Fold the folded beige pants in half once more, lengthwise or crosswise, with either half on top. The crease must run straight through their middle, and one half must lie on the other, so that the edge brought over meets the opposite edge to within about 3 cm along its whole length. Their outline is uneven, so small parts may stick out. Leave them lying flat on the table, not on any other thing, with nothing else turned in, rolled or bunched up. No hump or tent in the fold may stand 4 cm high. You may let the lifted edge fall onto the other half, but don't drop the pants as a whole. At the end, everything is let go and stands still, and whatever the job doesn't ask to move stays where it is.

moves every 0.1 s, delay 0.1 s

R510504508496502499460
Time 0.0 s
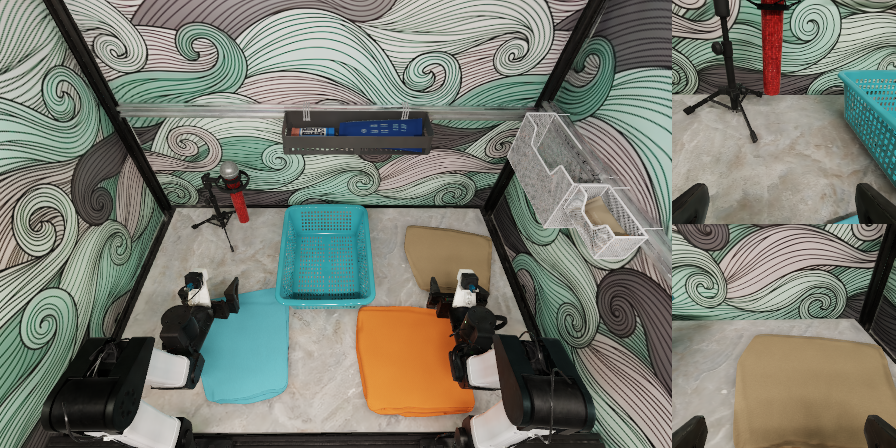C549 R577684367501516599600502499090 L425687367508512599600495492090

R521509516491505499460
R538515530484509498468
R549521539478511496488
R555531542472512496493
R556540540468512496500
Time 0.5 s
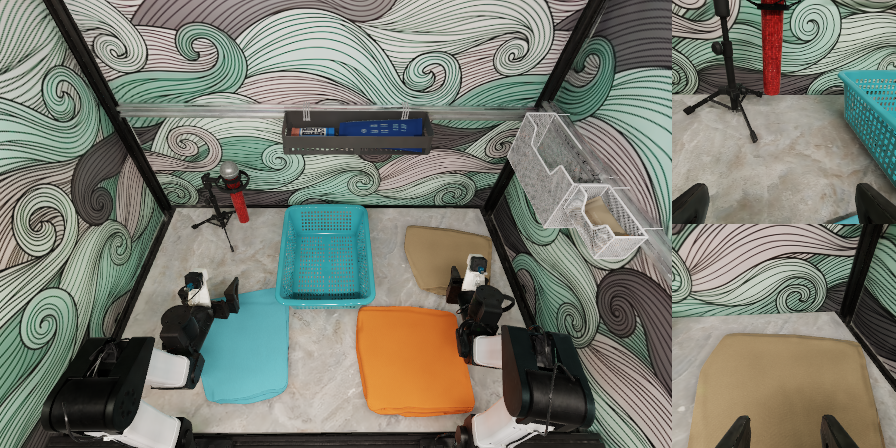C549 R589685379511526596599500489040 L425687367508512599600495492090

R556544536466513496500
R557545533465514496500
R558543531465515496500
R559541530465515496500
R550537520469513497500
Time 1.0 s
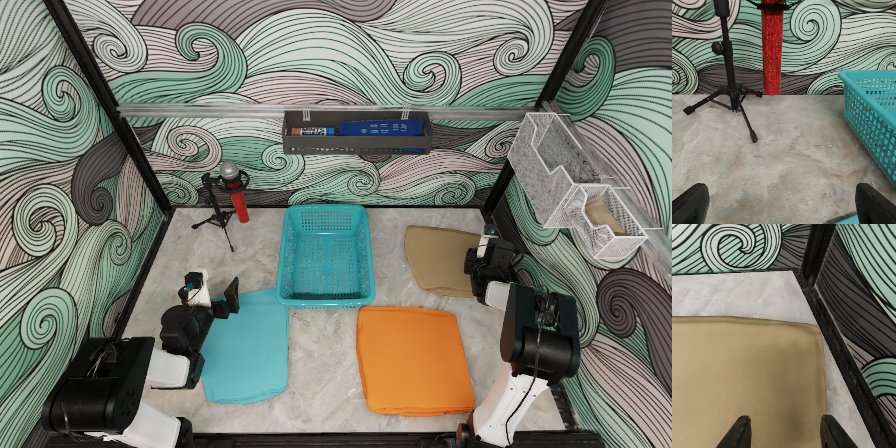C549 R611696401527555579596489474039 L425687367508512599600495492090

R539533509473510497500
R522526495480507498500
R511518491486504499500
R505511490491502499500
R505505495495501499500
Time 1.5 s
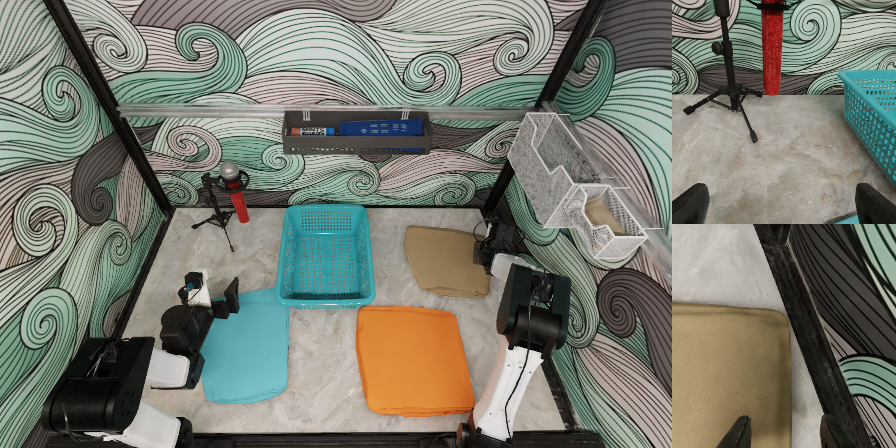C549 R622706407535571560593480469039 L425687367508512599600495492090

R505501499498501498500
R506500500
R505499501
R504500501
R503500501
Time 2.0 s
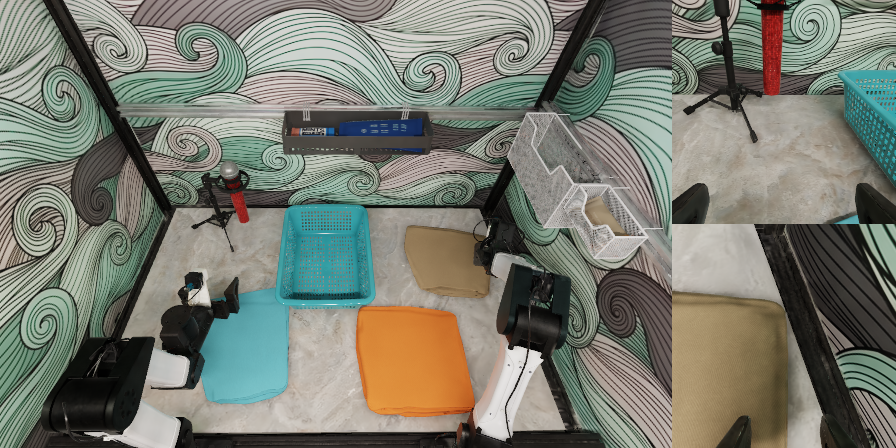C549 R623707406537572558592478469039 L425687367508512599600495492090

R501501500
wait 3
R500510496
R501520493500501501500
R501526493
R500528494
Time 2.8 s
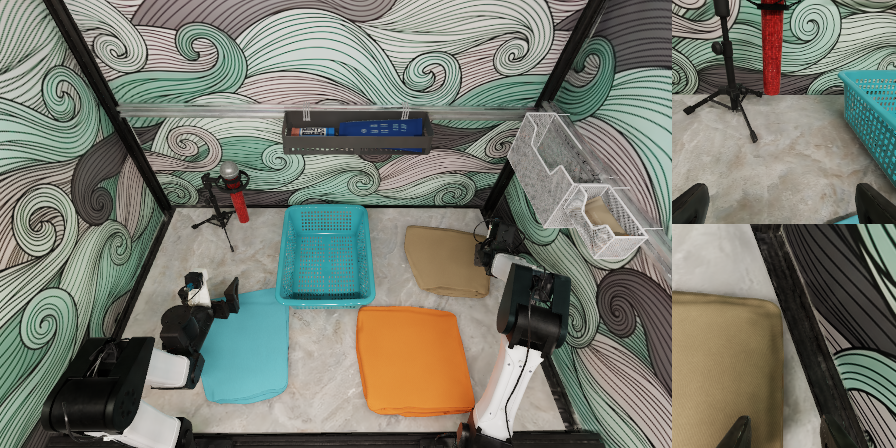C549 R624709406537572558592478468039 L425687367508512599600495492090

R499522497
R499515499
R498514497
R497515495
R496515493498500501484
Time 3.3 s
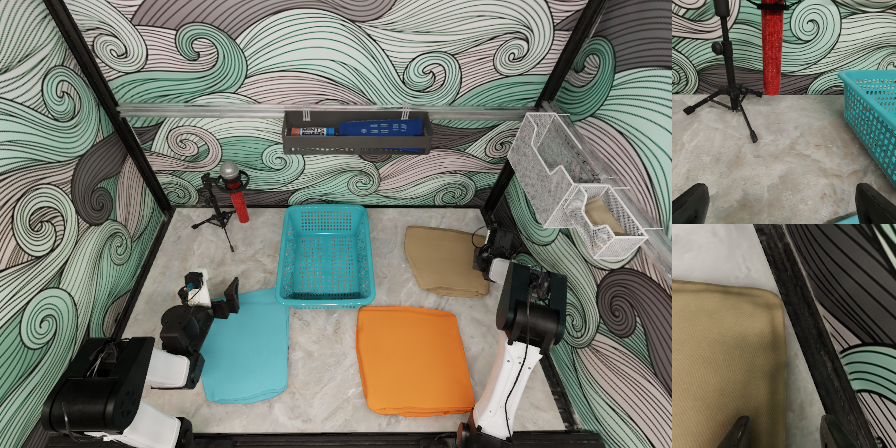C549 R625712406538571559592478467039 L425687367508512599600495492090

R496515492497500501484
R496514492497500501492
R496513493497500501500
R497512493497500501500
R497512493497500502500
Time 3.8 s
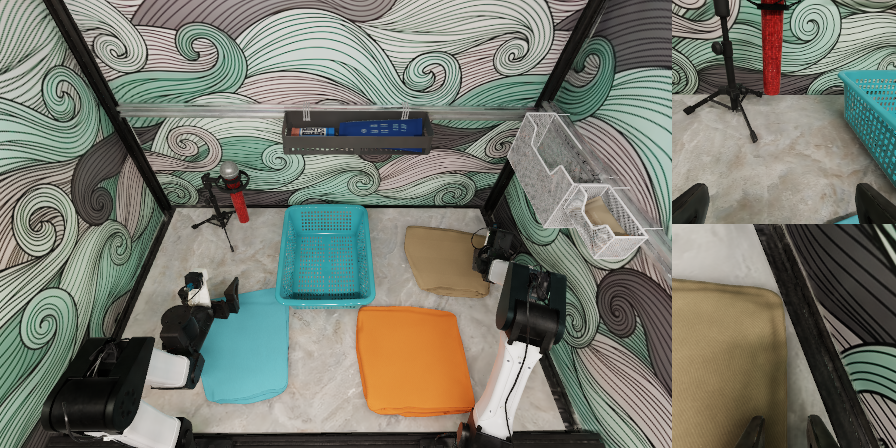C549 R625713406538570560592478467024 L425687367508512599600495492090

R497512493496500502477
R496511493496500502477
R497510493496500502492
R497509494496500502493
R497509494496500502493
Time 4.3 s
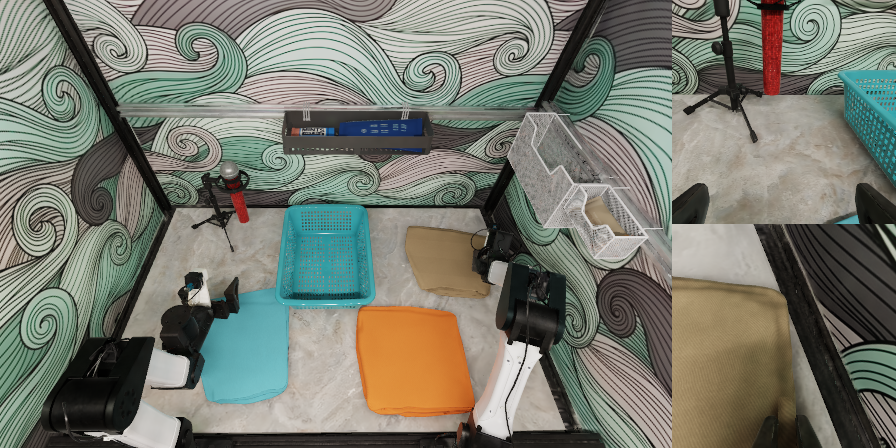C549 R625714406539570560592478467009 L425687367508512599600495492090

R497509495496500502493
R497507496497500502493
R498507496497500501493
R498507496497500501493
R498507496497500501493
R498507496
R499507496
R499506496
R499506496
R499506496
R499506496
R499506496
R499506496
R499506496
R499506496
R497491501500500498493
R496477506502499495493
R494461508504499491493
R490446512507497487493
R483432515510495485493
R479418519514493483493
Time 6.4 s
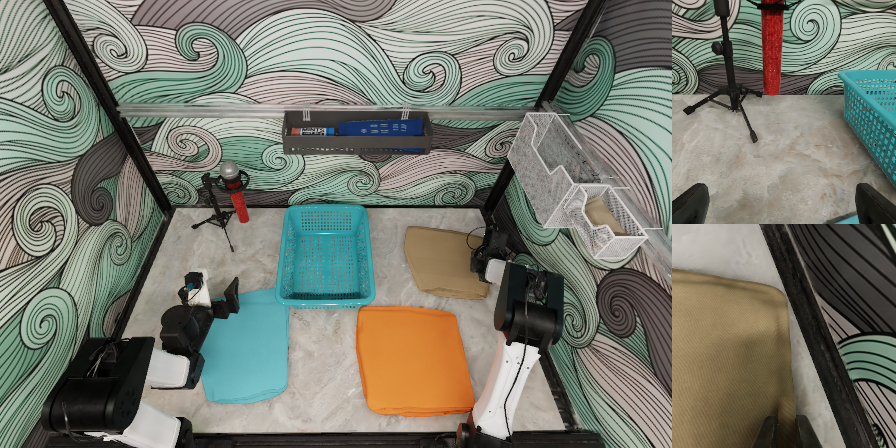C549 R623713404542572555590472468009 L425687367508512599600495492090

R481412523517492483493
R486404527521493484493
R496409529524496486493
R503416528525498489493
R506424527524499491493
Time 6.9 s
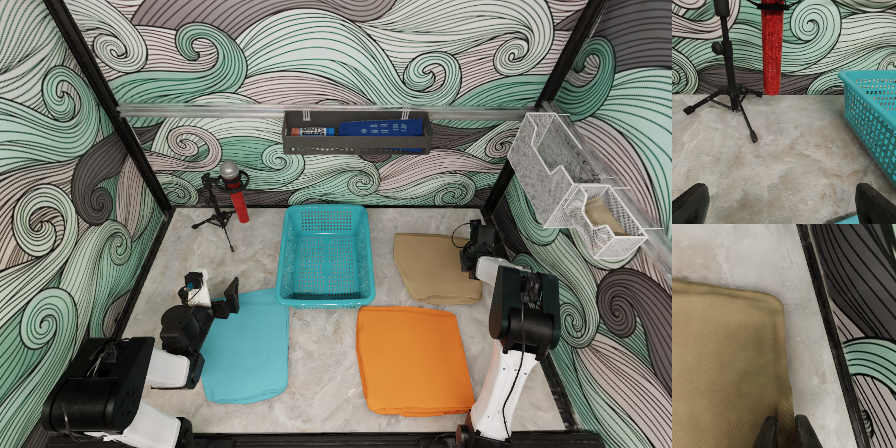C549 R613708403543572555590463478009 L425687367508512599600495492090

R506426527524499491493
R506425527525499491493
R506425528525499492493
R506428527525500492493
R506436526523500493493
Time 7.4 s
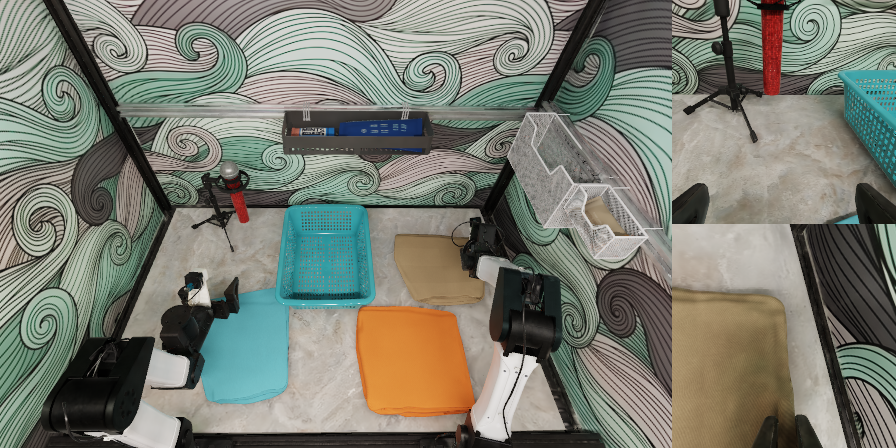C549 R613704403544570557590461479009 L425687367508512599600495492090

R506448524520501495493
R505463520517501496493
R504473518514501497493
R503478514511500498493
R502483512509500499493
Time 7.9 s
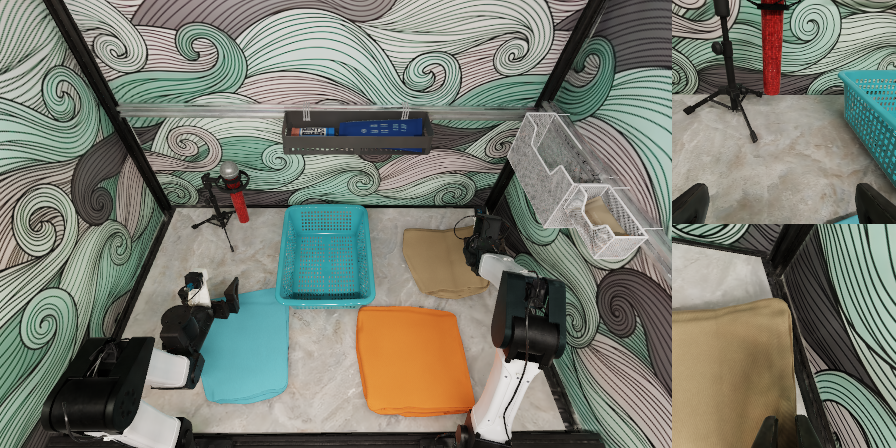C549 R614693407547560565588460473009 L425687367508512599600495492090

R501487509507500499493
R501492506504500500493
R500497503
hold
R500502500
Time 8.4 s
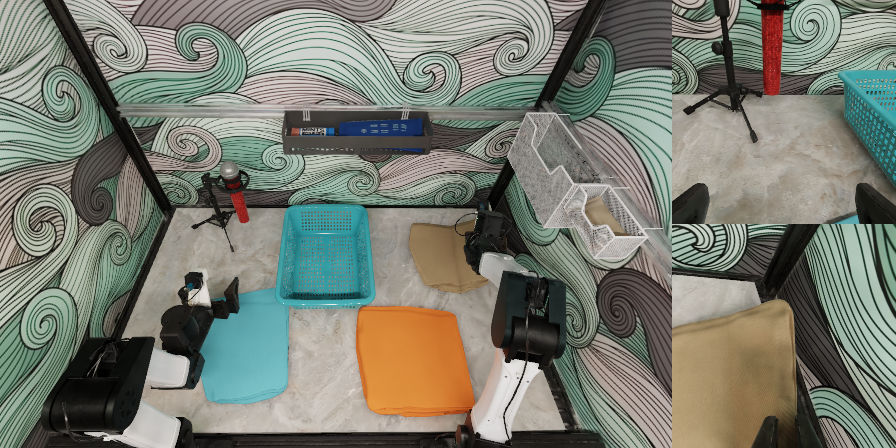C549 R615688409548555569587461471009 L425687367508512599600495492090

R499503499
R499503499
R499503499
R499503499
R499503499
R499503499
R499503499
R499503499
R500503499
R500503499
R499502499
R488493501500498495493
R477483502500496490493
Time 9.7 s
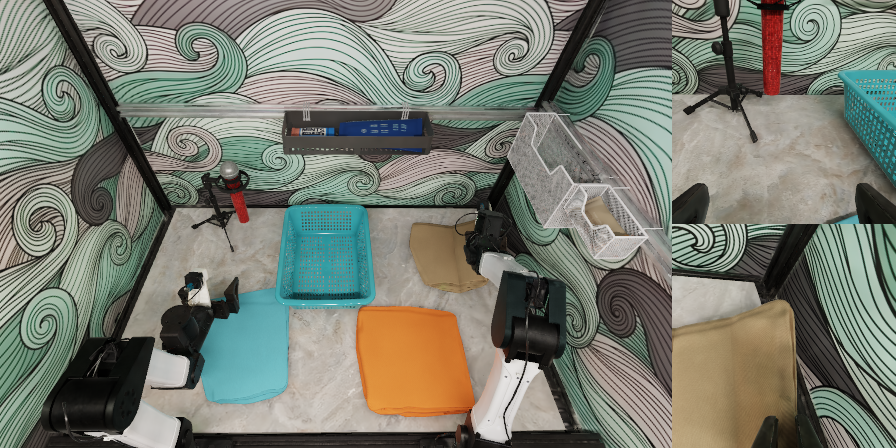C549 R615688409548555568587461470009 L425687367508512599600495492090

R461475504499495482493
R453468504499495477493
R453474503499498473493
R458485501498502471493
R461503500498504477493
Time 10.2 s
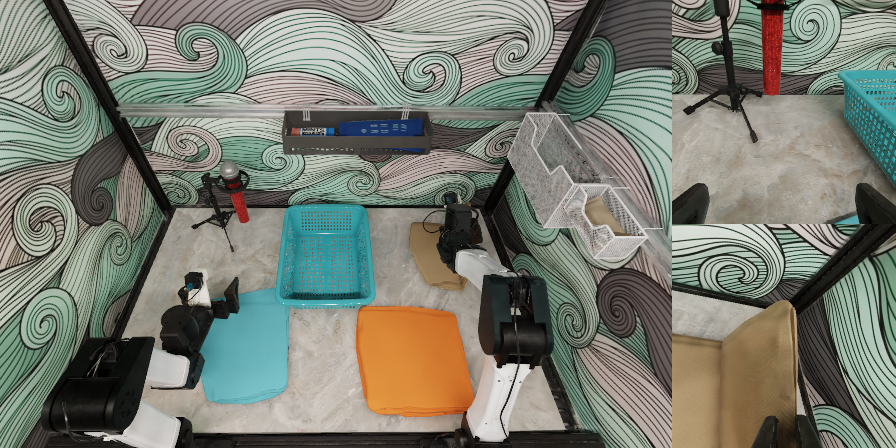C549 R594681413550546573580444479009 L425687367508512599600495492090

R461519500498505484493
R464539501497504493493
R467549501498504500493
R474547501500504504493
R477542502503504507493
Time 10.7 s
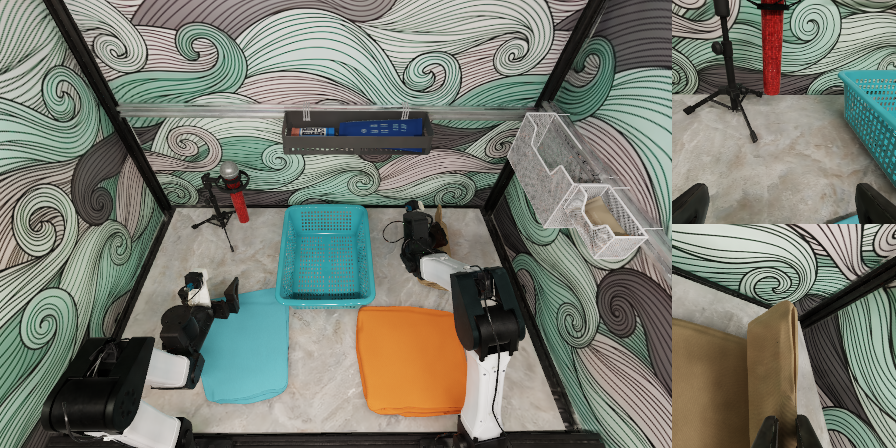C549 R574689414554541573573434483009 L425687367508512599600495492090

R480536503503502508493
R480532504503500508493
R478527504500495507493
R473524505499490507493
R471526505495487505493
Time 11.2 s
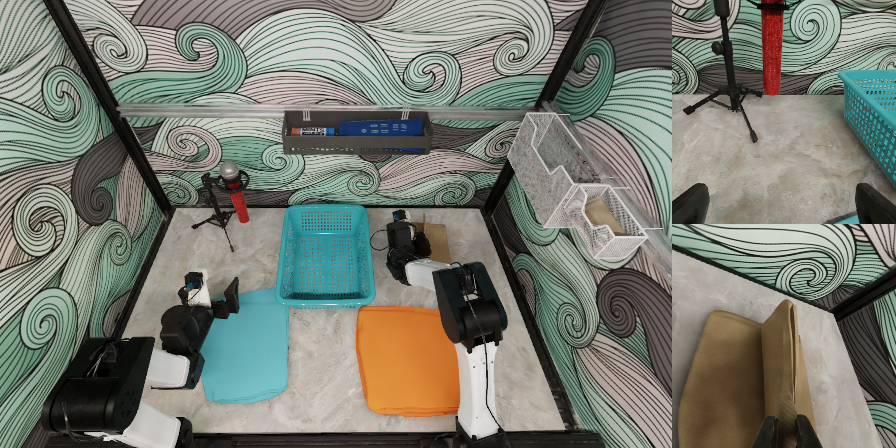C549 R565699415549544575579441483009 L425687367508512599600495492090

R470531505491485503493
R474537504488486506493
R479540502485488508493
R487534499487491506493
R493529497490495504493
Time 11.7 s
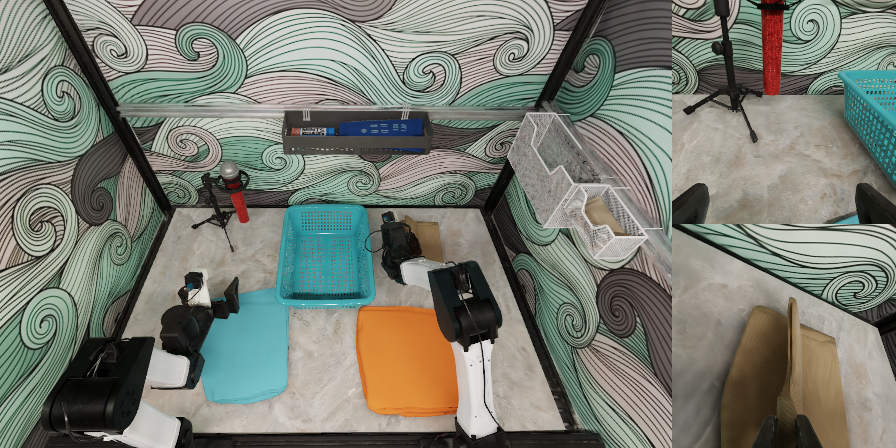C549 R555704417534553578585447499009 L425687367508512599600495492090

R498526496493497501493
R500523496494499500493
R502522496495499499493
R502521496495500499493
R503519496495500499493
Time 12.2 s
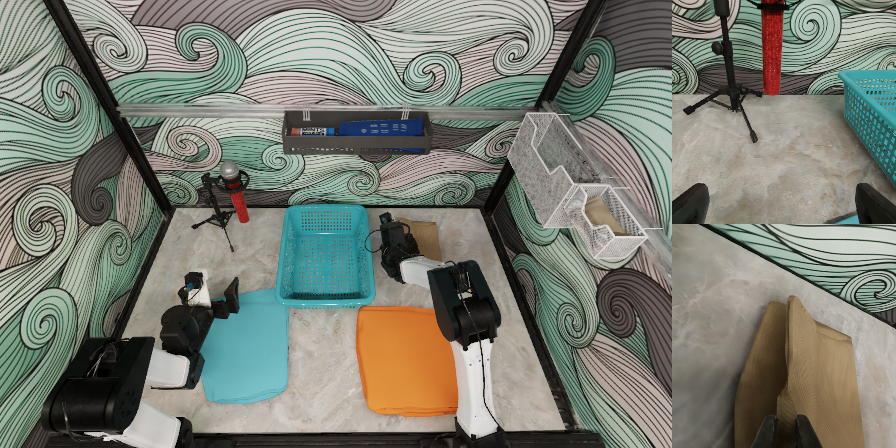C549 R553707417530557577586450504009 L425687367508512599600495492090

R502513496497500499493
R502506497
R502502498
R502502498
R502502498
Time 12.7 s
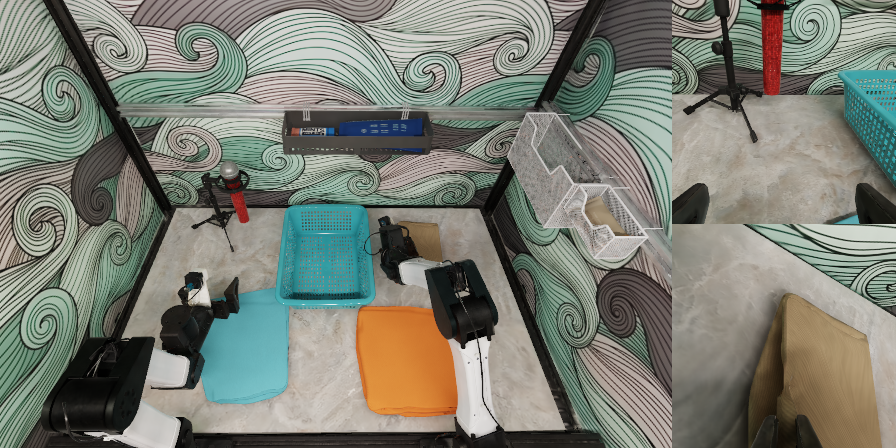C549 R553710416529559575586450506009 L425687367508512599600495492090

R502502498
R502502498
R502502498
R502501499
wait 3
R501499500500500500517
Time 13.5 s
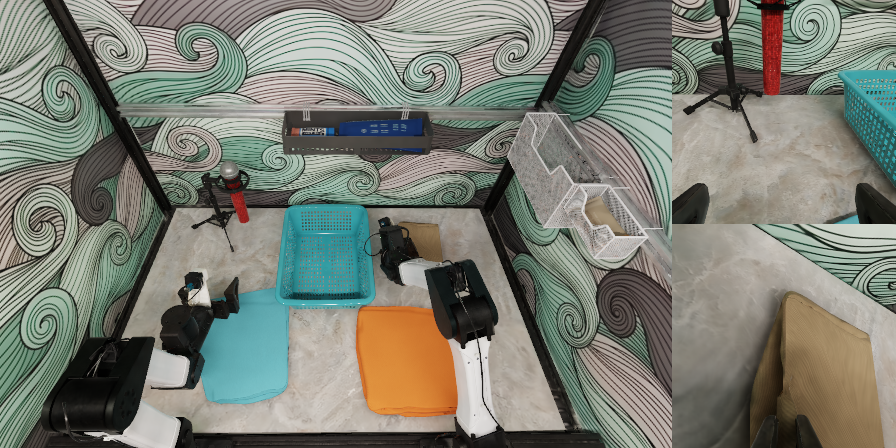C549 R553711416529559575586450506009 L425687367508512599600495492090

R501499500500500500517
R501499500500500500513
R498499500
R497498501
R498498501
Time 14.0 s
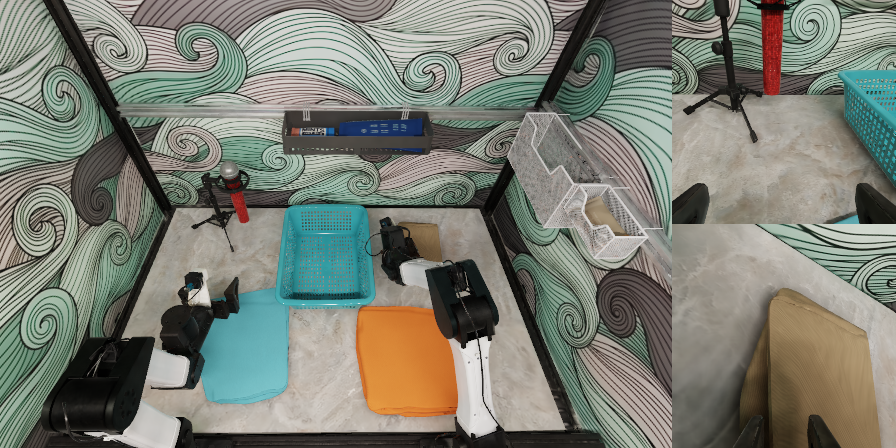C549 R554711416530559575586449506025 L425687367508512599600495492090

R495485500500499505500
R492472499499499510500
R493453492499498517526
R496431487501499522526
R499421478503499526514
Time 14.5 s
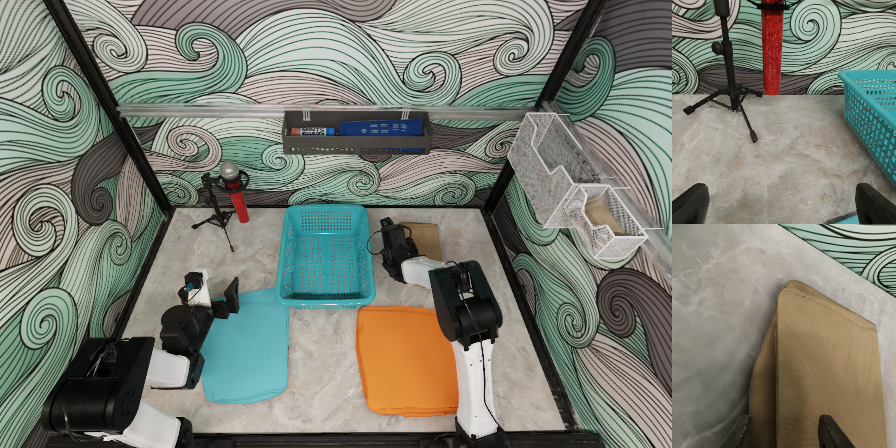C549 R553708413525565572589456509043 L425687367508512599600495492090

R499426469502499527500
R497448465498498524500
R495468465495498520500
R494487475494498514500
R495498483495498509500
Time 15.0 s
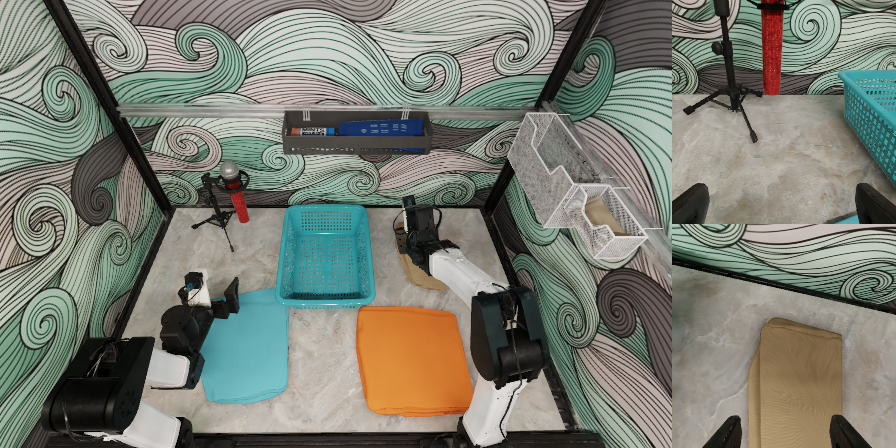C549 R555681405507565575598481507050 L425687367508512599600495492090

R496500490497499506500
R498498493498500504500
R499493496500500503500
R499491497
R499490498
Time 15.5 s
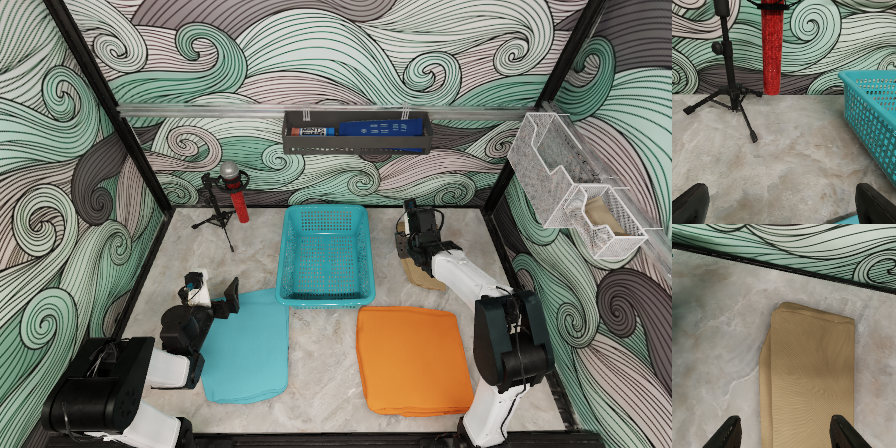C549 R554683402504569572598485509050 L425687367508512599600495492090

R500491499
R500494500
hold
hold
hold
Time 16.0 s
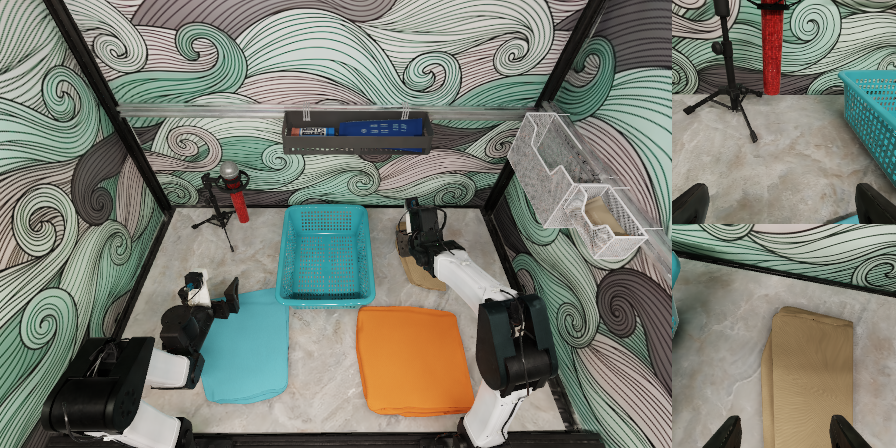C549 R554680402503568573599487509050 L425687367508512599600495492090

hold
hold
hold
hold
hold
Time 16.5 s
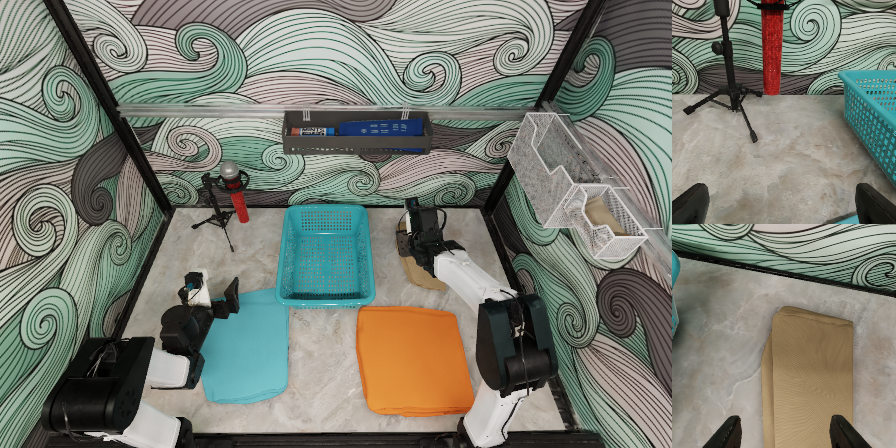C549 R554680402503568573599487509050 L425687367508512599600495492090

hold
hold
hold
hold
hold
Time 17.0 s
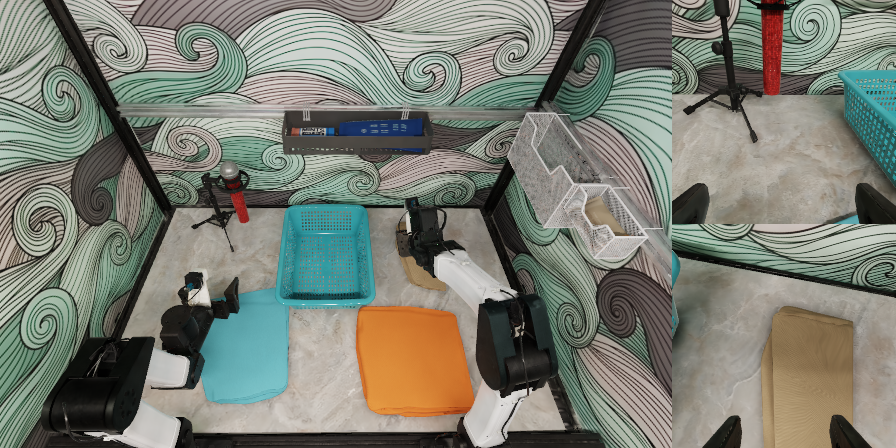C549 R554680402503568573599487509050 L425687367508512599600495492090

done
